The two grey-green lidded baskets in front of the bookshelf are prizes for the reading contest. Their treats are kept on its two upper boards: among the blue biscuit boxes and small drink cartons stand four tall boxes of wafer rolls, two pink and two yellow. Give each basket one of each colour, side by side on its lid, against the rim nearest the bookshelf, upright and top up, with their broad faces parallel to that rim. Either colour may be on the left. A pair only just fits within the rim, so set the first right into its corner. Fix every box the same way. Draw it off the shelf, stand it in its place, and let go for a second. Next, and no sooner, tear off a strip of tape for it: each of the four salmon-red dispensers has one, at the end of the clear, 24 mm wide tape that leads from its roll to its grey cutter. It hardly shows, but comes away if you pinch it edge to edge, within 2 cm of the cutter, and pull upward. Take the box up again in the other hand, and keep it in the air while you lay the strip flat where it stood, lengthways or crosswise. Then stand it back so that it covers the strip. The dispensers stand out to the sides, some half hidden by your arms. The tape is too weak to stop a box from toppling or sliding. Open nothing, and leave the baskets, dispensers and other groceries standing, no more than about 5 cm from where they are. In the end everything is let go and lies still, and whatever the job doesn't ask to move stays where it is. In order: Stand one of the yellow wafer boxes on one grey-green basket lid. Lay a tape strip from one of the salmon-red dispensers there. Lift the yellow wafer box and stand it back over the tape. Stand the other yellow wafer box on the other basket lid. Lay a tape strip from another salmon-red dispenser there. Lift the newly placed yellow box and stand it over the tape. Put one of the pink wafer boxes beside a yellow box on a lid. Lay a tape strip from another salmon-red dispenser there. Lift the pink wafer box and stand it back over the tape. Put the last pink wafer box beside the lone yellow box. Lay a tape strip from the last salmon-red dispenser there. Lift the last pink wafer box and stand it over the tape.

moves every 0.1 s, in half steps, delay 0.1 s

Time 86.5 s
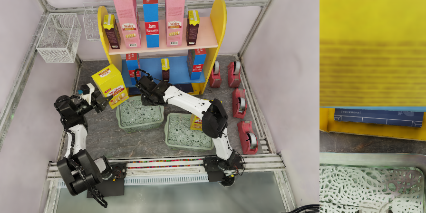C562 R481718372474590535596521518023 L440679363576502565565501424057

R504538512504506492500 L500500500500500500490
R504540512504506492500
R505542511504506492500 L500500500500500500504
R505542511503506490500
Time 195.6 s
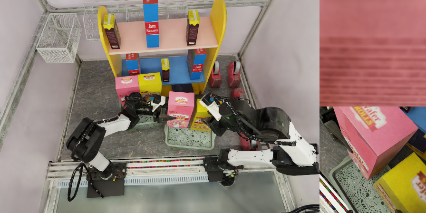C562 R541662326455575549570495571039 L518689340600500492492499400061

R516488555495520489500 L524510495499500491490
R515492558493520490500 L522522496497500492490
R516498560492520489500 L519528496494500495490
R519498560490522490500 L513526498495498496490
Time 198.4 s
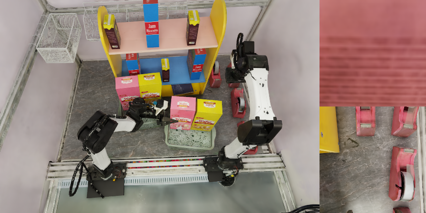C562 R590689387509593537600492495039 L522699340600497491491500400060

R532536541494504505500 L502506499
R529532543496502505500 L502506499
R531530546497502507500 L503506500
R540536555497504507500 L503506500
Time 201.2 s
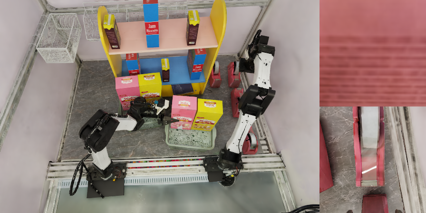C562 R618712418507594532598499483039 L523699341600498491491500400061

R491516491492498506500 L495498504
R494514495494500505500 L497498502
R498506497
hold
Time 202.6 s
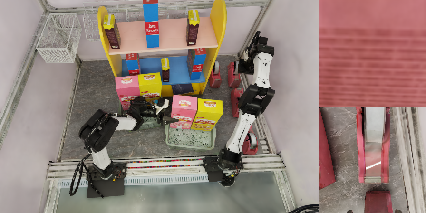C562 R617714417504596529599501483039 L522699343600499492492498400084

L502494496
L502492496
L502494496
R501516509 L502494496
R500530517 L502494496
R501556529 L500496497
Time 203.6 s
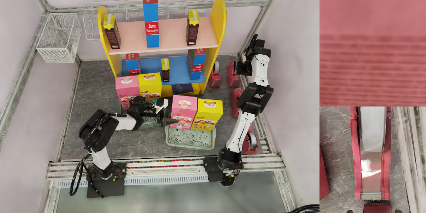C562 R618724421504596528598501483039 L522698343600497492492500400084

R499546516
R498542514
R495536511
R495536506
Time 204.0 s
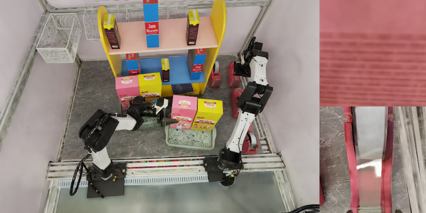C562 R619727422505595530598501482039 L522698343600497492492500400084

R494538505
R494540505
R494542505
R494540505
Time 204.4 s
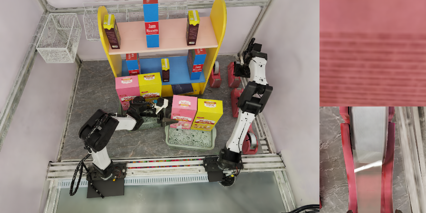C562 R619730423505595530598501482039 L522698343600497492492500400084

R493534500
R493528500
R493524500
R493520500
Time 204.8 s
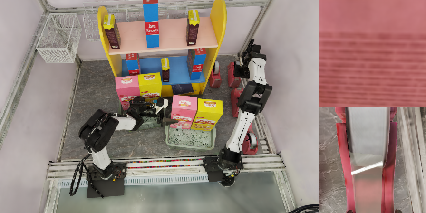C562 R619731423505595530598501482039 L522698343600497492492500400084

R492522499
R492522499
R492520499
R493514500
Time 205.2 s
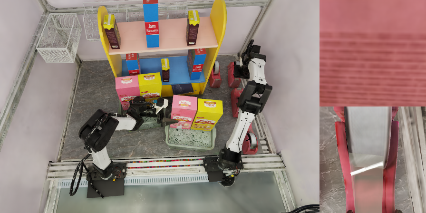C562 R619733423504596529598501482039 L522698343600497492492500400084

R496506501
hold
hold
hold
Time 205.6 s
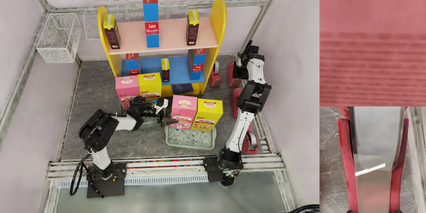C562 R618734423504596529598501483039 L522698343600497492492500400084

R502500499500500500477
R502498499500500500477
R502498499500500500488
R502498499500500500495
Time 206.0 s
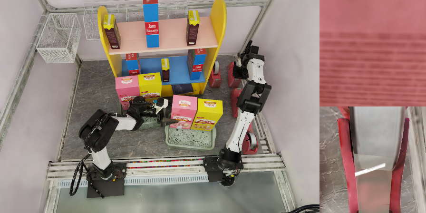C562 R618734423504596529598501483022 L522699343600497492492500400084

R502498499500500500495
R502498499500500500495
R502498499500500500505
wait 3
R500492500
R500486500503500498500
R501480502
R501474502505500496500
R501466502508500497500
R501458502509500496500
R502448503511500495500
R502438503512500496500
R502426503515500494500
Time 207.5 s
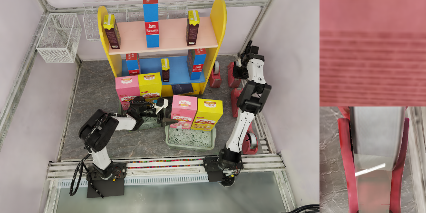C562 R618734423504596529598501483022 L522699343600497492492500400084

R502412503518500494500
R502392503521500492500
R501374502526500491500
R501348502532500489500
R504352505532500489500
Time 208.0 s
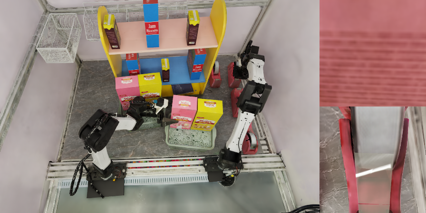C562 R618732422504595530598501482022 L522699343600497492492500400084

R503340508536500489500
R481348481532496486500
R462368454525490484500
R447394437518488484500
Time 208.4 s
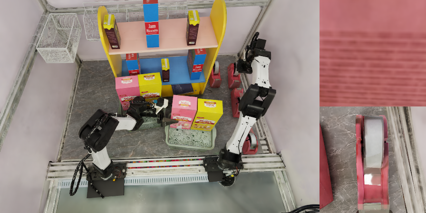C562 R616712419508590542599499483022 L522699343600497492492500400084

R444406440515486484500
R451418449515488484500
R471442467512492486500
R471448464512492486500
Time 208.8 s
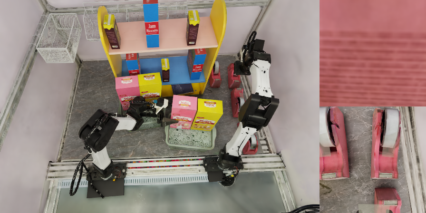C562 R606701409510588546599495490022 L522699343600497492492500400084

R467446457511490485500
R456440443511488485500
R466438460512490486500
R467440455512490486500
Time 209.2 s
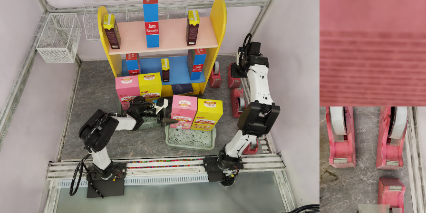C562 R600696402511587549599491494022 L522699343600497492492500400084

R465448449511490487500
R454454437508488487500
R465454451507490490500
R466450453509490489500
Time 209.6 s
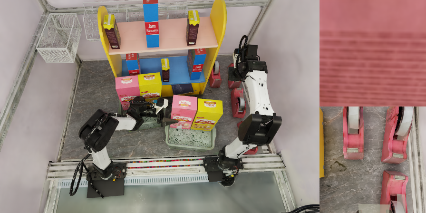C562 R593691395511585552599487500022 L522699343600497492492500400084

R465454449506492488500
R451454436505488486500
R465458449505492489500
R467456447506492491500
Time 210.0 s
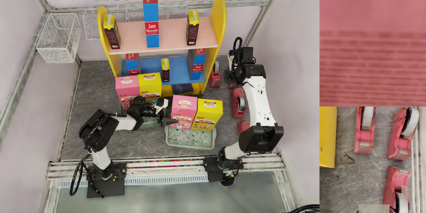C562 R585685388511583555598483507022 L522699343600497492492500400084

R464458450503492490500
R453452442503488490500
R463456453505492494500
R467446455508492494500
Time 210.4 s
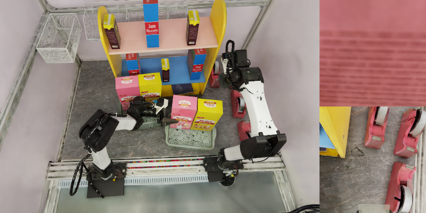C562 R576682381509584554597480516022 L522699343600497492492500400084

R463440455509490496500
R449432450508486494500
R462442461508490497500
R465446456508488497500
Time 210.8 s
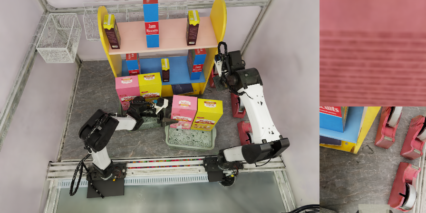C562 R567676375505583556594477525022 L522699343600497492492500400084

R466448450506486498500
R453442442507482500500
R466446453508486501500
R472450448510486503500
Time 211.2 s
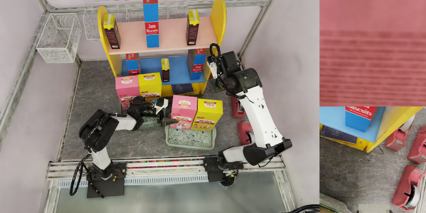C562 R558670368499583556591477536022 L522699343600497492492500400084

R472454441508482504500
R461450432509478506500
R471454447509482506500
R478460442509484509500
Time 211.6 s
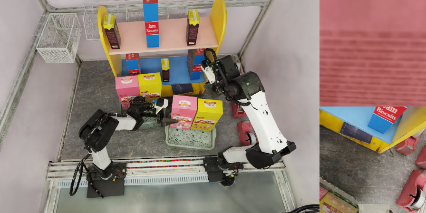C562 R551665360490582557586478547022 L522699343600497492492500400084

R479466434509482509500
R468466419509476513500
R481470440508482511500
R490482438505484511500
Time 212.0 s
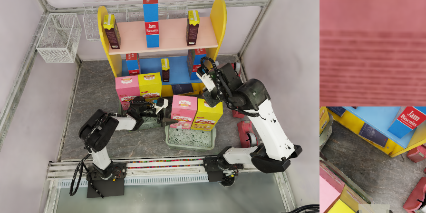C562 R546661349479579557580480557022 L522699343600497492492500400084

R486494433503484510500
R477498418502476513500
R490494438504484512500
R498496442504488512500
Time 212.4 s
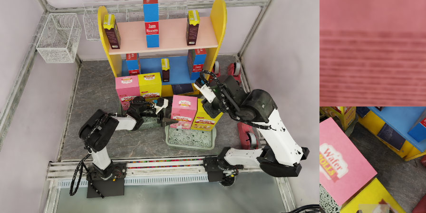C562 R542662338468578553572484568022 L522699343600497492492500400084

R496502436502486513500
R490510421501480514500
R500502446502488513500
R505504456501492514500
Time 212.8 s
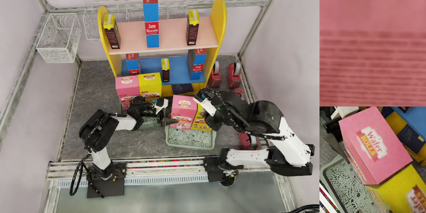C562 R539664325456577546561488578022 L522699343600497492492500400084

R506506464499494513500
R499512458498490511500
R499508464499492513500
R504502478501498512500
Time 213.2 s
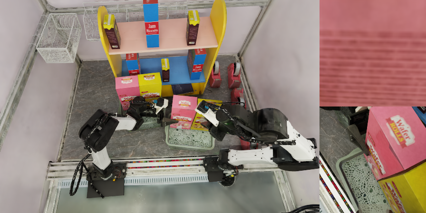C562 R539667317449576540554492584022 L522699343600497492492500400084

R504498485501500512500
R503496490501500512500
R504498492501500512500
R504498492501500512500
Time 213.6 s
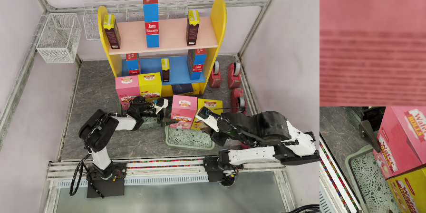C562 R539668314447576537551494586022 L522699343600497492492500400084

R501494492501498512500
R499494491502498513500
R498492494502500513500
R499490498503502510500
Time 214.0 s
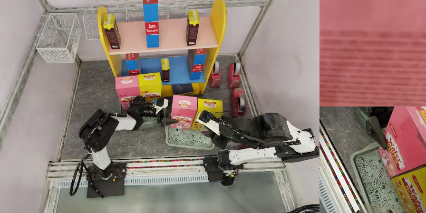C562 R539670310444576534547495588023 L522699343600497492492500400084

R499486506503506510500
R500486510503506510500
R500486510504506509500
R500486507504504509500
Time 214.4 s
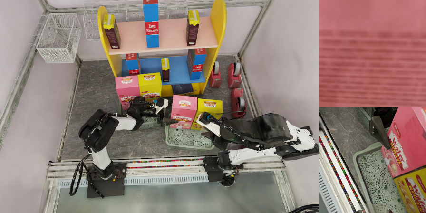C562 R539669310444575534548496588023 L522699343600497492492500400084

R500486507504504509500
R500488507503504508500
R499492506502504506500
R498496504
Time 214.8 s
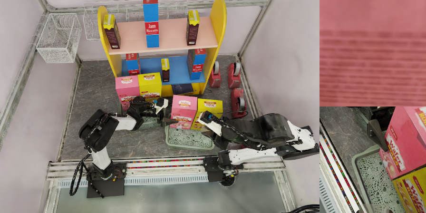C562 R539668311442573536549496587023 L522699343600497492492500400084

hold
hold
hold
hold
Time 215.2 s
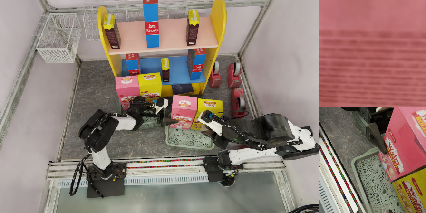C562 R539668311441572537550496587023 L522699343600497492492500400084

hold
L500500500500500500465
L500500500500500500465
L500500500500500500482
L500500500498500501488
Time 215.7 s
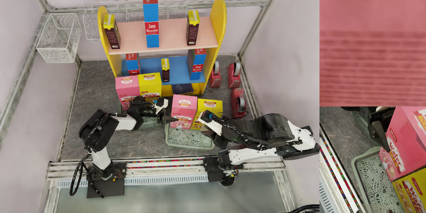C562 R539668311441572537550496587023 L522699343600497492492500400061

L500500500500500500489
L500500500498500501489
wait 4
L500492497499500498490
L500482497498500497490
L500470497
L501460494498500494490
L500442493500500493490
L498426494501502492490
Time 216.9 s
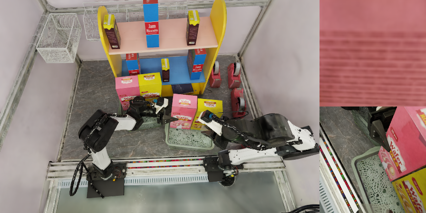C562 R539668311441572537550496587023 L522698343600498493493496400061

L491400491507502493490
L487378492511502492490
L488396494513500491490
L476414473511500492490
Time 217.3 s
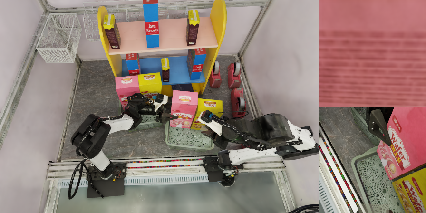C562 R539668311441572537550496587023 L520685341600497492492497400061

L463440455508502497490
L463454460
L457460447508502497490
L452474441508500497490
